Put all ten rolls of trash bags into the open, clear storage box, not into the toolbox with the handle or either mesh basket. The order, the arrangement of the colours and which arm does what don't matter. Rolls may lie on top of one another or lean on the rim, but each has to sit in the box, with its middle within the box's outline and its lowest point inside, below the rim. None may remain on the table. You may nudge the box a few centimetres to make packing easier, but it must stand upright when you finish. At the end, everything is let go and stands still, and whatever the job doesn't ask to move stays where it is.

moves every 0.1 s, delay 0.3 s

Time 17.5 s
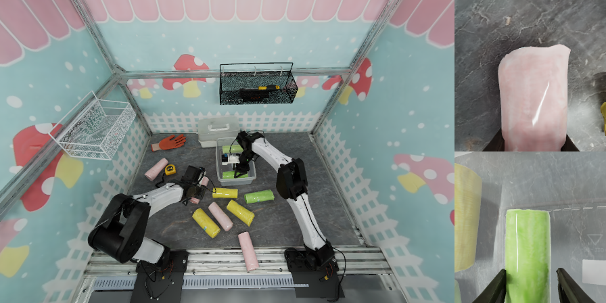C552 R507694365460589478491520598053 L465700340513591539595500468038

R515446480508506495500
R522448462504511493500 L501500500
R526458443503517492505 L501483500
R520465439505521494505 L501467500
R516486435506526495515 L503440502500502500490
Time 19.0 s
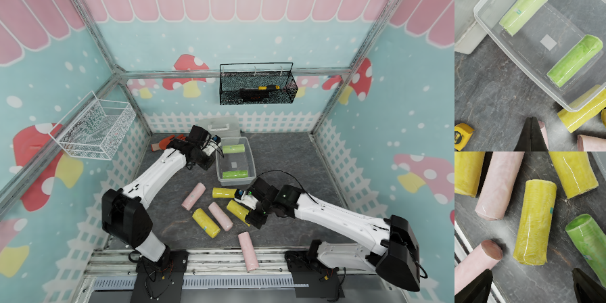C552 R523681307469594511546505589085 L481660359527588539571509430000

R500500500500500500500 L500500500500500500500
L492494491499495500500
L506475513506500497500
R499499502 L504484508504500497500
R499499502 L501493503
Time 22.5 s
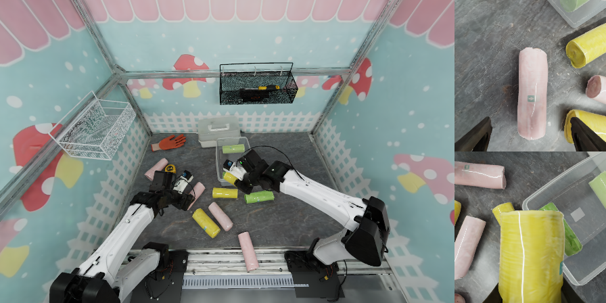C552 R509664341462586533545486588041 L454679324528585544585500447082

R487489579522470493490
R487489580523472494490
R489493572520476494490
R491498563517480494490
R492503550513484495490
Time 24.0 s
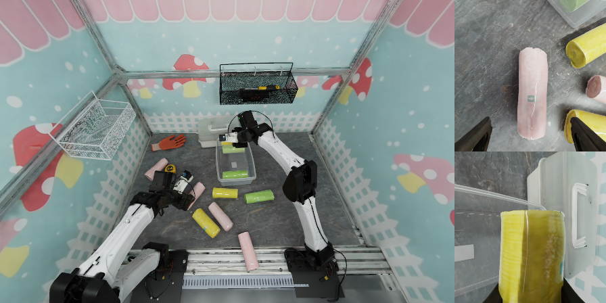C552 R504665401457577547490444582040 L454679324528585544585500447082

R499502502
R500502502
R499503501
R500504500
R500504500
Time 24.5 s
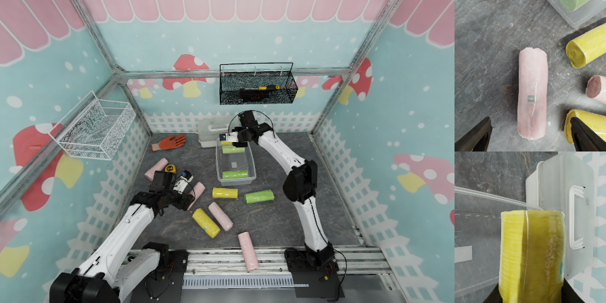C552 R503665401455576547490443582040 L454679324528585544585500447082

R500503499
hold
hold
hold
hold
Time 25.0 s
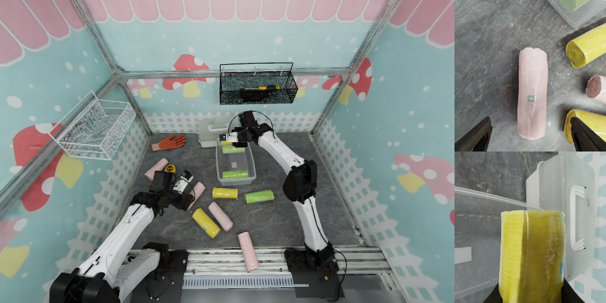C552 R503665401455576547490443582040 L454679324528585544585500447082

R502501486493500499490 L503511505
R504503471486500498490 L506523509499501501500
R505505460481500498490 L509536513498502502500
R504501454479501499490 L511540518497502503500
R503507465482501500490 L512534520
R502515476485501500490 L511528522503500501500
R500526492491501501490 L508520519505500501500
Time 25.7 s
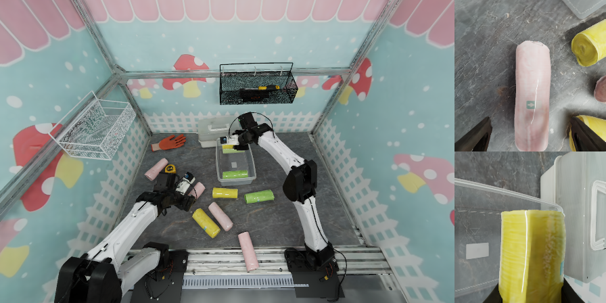C552 R505670396457582538488454588040 L454688325528587540584498446082

R498539504493501501490 L507515516505500500500
R497551512495501500490 L505511512504500500460
R496554519497501501490 L504510509503500500460
R498545520 L503507505501500501460
R498534520 L503505503500500501460
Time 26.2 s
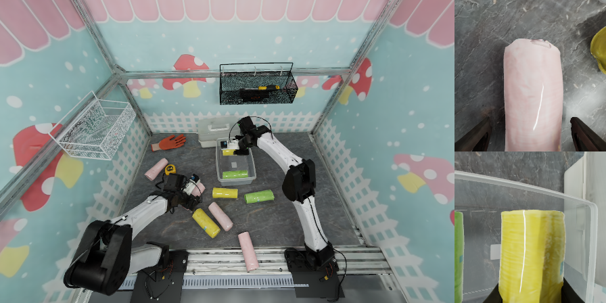C552 R505679391458587527487465593040 L457698330527588540584499445073

R498521517 L502504501500500501461
R496511515 L502503501500500501462
R495499511502499502515 L502503501500500501462
R498498507501500501515 L502502500
R500499502500500500513 L502502500
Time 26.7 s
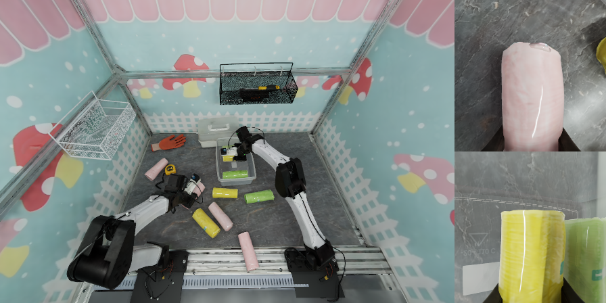C552 R505699397459588524489469594040 L457700332527587542584500445039

R501499499 L501502500
R502486494
R502473489
R503458482
R503442477
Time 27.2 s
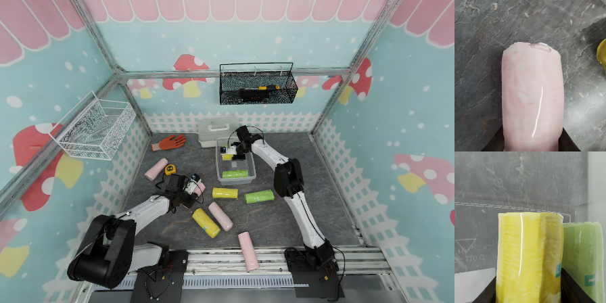C552 R504699399457587526489467594053 L458700332527587542584501445039

R502428474
R502424473
R503427466499503500500
R503433459495505499500
R506441441490511498500
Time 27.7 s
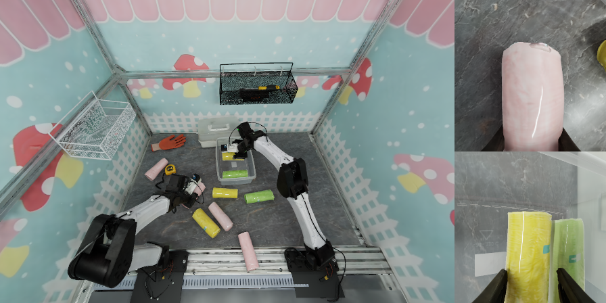C552 R505688396457587526489467594053 L458700332527587542584501445039

R510445428487517498500
R514458413485524497505
R515470410484529497505
R517489411485534497508
R518501416485538496506
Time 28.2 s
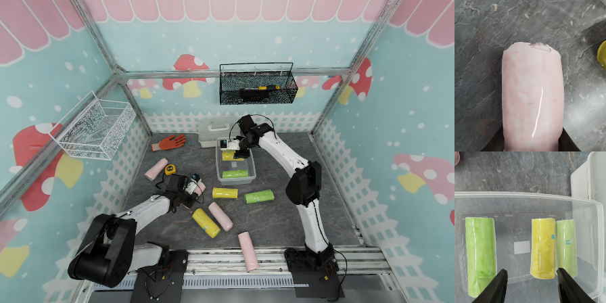C552 R506668378460589522496475597054 L458700332527587542584501445039

R518508420488541496508 L501484499
R516507425492544497506 L501469500
R516506426496545498508 L507443504500503501490
R517506427499546499506 L512421511503507501490
R517505431503546501508 L524412522506515501490
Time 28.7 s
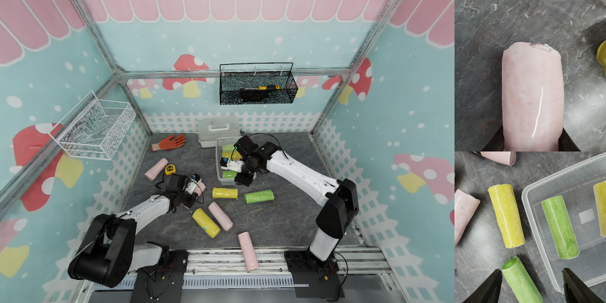C552 R511668344471595514525494597065 L458700332527587542584501445039

R517507434505546502506 L531418524505521503490
R517507439507544504506 L543438527504528505490
R517507442508542505500 L552455530503533506490
R518507445509540506500 L559472536504536506490
R519506446509538507500 L563478541507538505490
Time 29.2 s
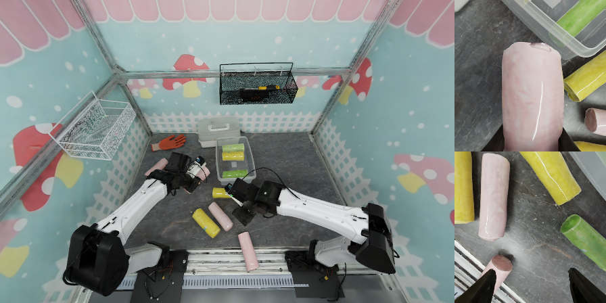C552 R516675306484597518566497575078 L466671341530585542576506435039

R521506448510534507500 L564482544509537503490
R521506451510532508500 L564484544510537502490
R520504462510527507500 L558485540510532501490
R518503473509524505500 L552487535509528500490
R516501492509518503500 L541492525507522499490
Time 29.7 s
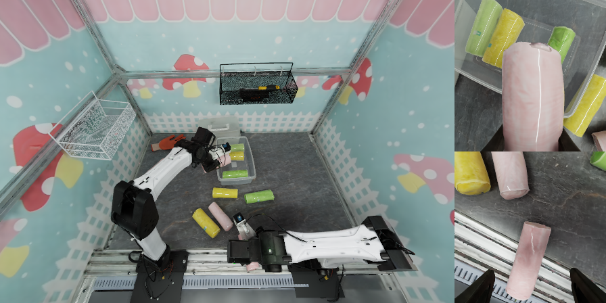C552 R519681278486595528587498550080 L488665359538587530541513410039

R513498505508514501500 L534495520505517498490
R511495512508509500500 L523498511504513498490
R511495513508506499500 L517499507503510498490
R510495513508503498500 L510495502503507497490
R510495512508502498500 L508489502503505496490
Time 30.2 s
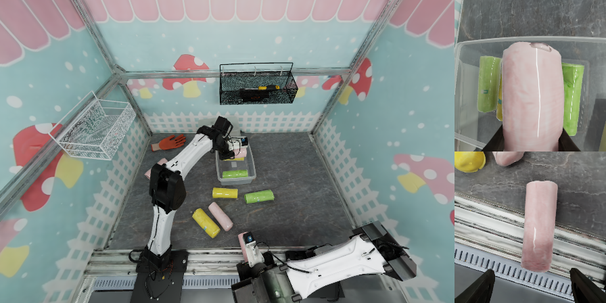C552 R521683265486594532594503533080 L505667373543586525514521403039

R508496510507501498500 L507486502504504496490
R506497507505501499500 L507485502504504496490
R504498505 L507485502503503495490
R502499503 L506485503503503495490
L506486503503503496490
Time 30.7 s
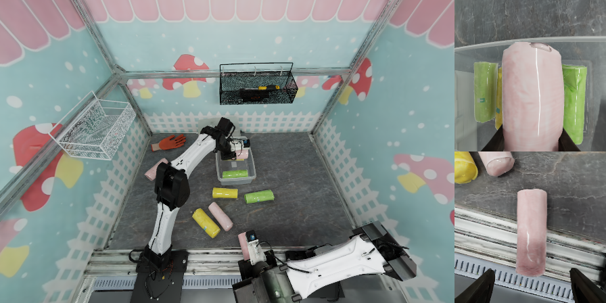C552 R523682267488592537596500529080 L507670374543587523509521403039

L504488503503502497490
R499499498 L502493502
L500498501
L499498501
L499498501
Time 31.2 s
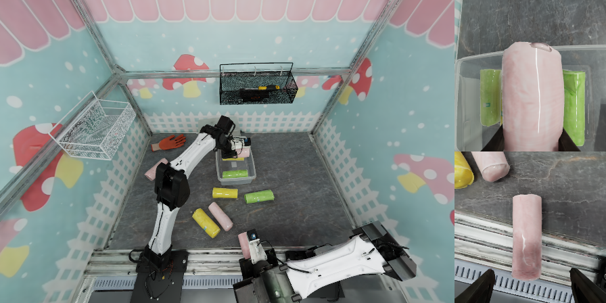C552 R524682269490591540596499528080 L508667374547585524507523403039

L499498501
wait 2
R498512504 L499500487493499501490
R496523508 L499501474486499503490
R493536512 L498505466481499504490
R488541515498500501500 L498513463477499504490
R485540513 L496534473478499505490
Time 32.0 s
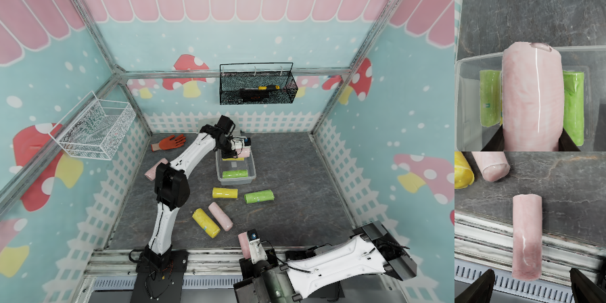C552 R524683269489591540596499528080 L508666374547585522507522403039

R484537510498498502500 L495550486481498505490
R484529505498497503500 L494556499486498505490
R486524504498497503500 L495557507490498503490
R489518501498498502460 L494556513493498502490
R491515500498498501460 L493555517494498502490
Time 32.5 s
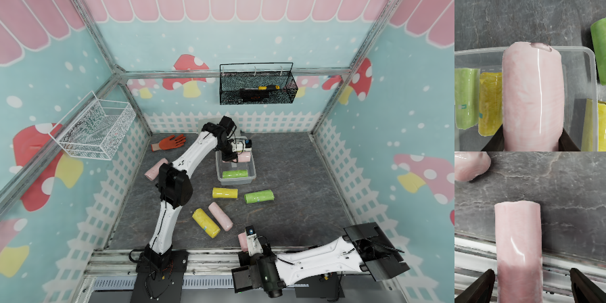C552 R524697275491591540597498526080 L509669367545589509506507400039

R494512499498498500460 L493553518496499501490
R496510499498499500460 L494551517496500501490
R497509499498499499462 L496540514
R498509499498499499462 L497531512
R498508499498499499462 L497519507499500500515
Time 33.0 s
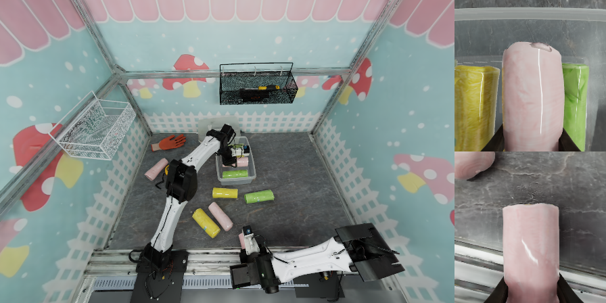C552 R521701276488591540596501527039 L508687373543590504507501400039

R498508499 L497511503499500500515
R499508499 L497508500498500500514
R500508499 L496508498
R500507498 L495496498497499501500
R500507498 L494485498497499501500
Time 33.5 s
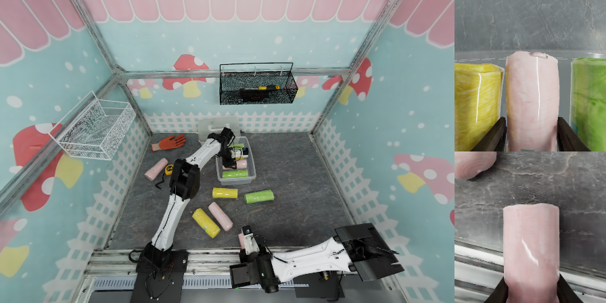C552 R521701276488591540596501528039 L508695377544590504507501400052

R500507498 L494474494497499502500
R500507498 L494471487495499502500
R500507498 L493474479493500503500
R501506498 L493472473492500504500
R500490499 L494467470494499503500
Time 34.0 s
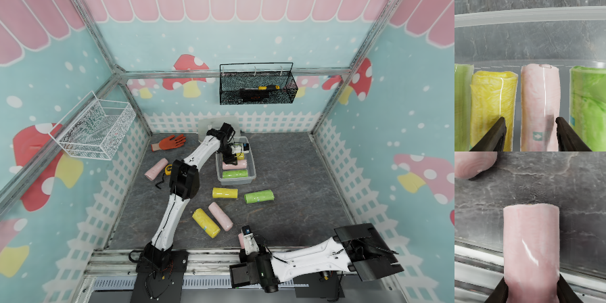C552 R521701276488591540596501528039 L509686379546588508507506400053

R500474501 L493462469496498502500
R498447508498498499490 L484457467500496500500
R497424515498494499490 L476453466503493497500
R497415531498487498490 L461459470508490495500
R502421543499481494490 L454463480514487493500
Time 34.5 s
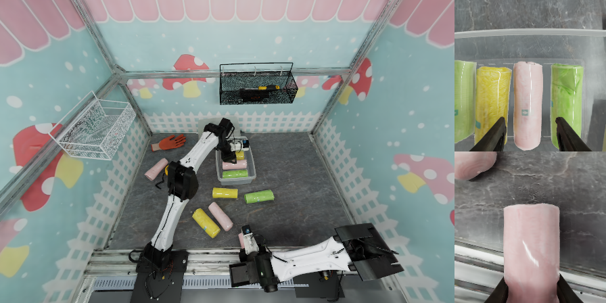C552 R521699277489591539596500528039 L507676373545589505507502400053

R506442556500476490490 L440477490518483491500
R504456560500471490490 L433486498521480491500
R499471563501466492490 L427497502524478491505
R493479565502462494490 L425501506526477492505
R485487569504458496490 L423505509526475494505
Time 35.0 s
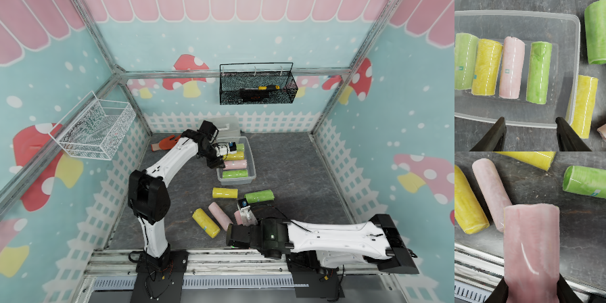C552 R517672294485592536593501536039 L489665358548586518519510402053

R478489573506455498490 L423505511525474496500
R473487578510453501490 L422506511521474499500
R470484581514452503490 L420507509517474500500
R470482584518453504490 L417509507511474502506
R470481585521453504490 L416512503506475502506
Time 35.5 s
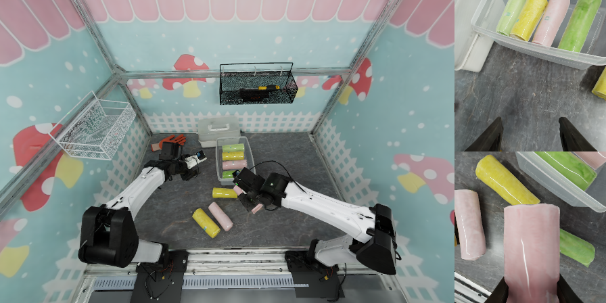C552 R520669324484594529575492566039 L459671355543574552549529418059

R470480587523455503490 L417514499502477502500
R470479587525457502490 L419517496498479501500
R471480586526460501490 L424523493495482500500
R473481584526463500490 L428526492493485499500
R476484575524469499490 L442517496496490500500
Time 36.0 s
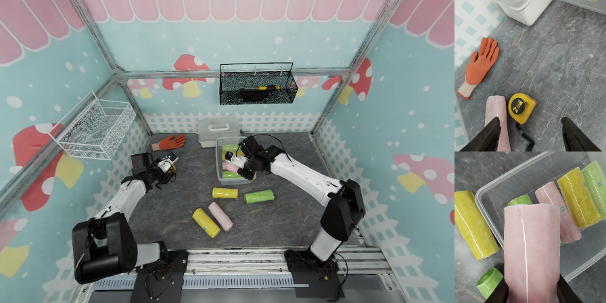C552 R514669358472590532537479591039 L425675357520568571574538444064

R478486568521473499490 L455509498498494500500
R481490552517479500490 L478505498
R483493541514483501490 L492504498
R487498527510487501490 L500504498
R487499521508489502490 L502504498
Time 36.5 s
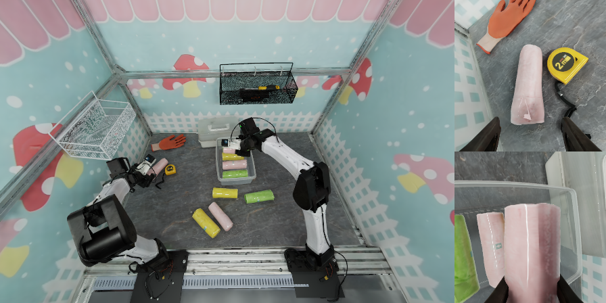C552 R508669390463583542503456590039 L399682356506572569584534457064

R488494514507492503490 L501504498
R488489510506494505490 L500504498
R489484508505495505490 L500503498
R489483507505496506490 L499502499
R490484506504497506490
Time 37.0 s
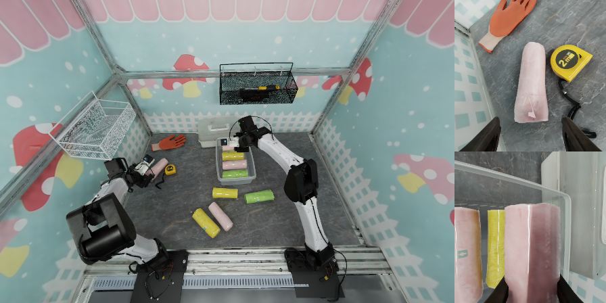C552 R507674399461581543491450586039 L399682355507572569583534456064

R491487505503497505490
R492487505503498504490
R494490504503498503490
R497497502
hold
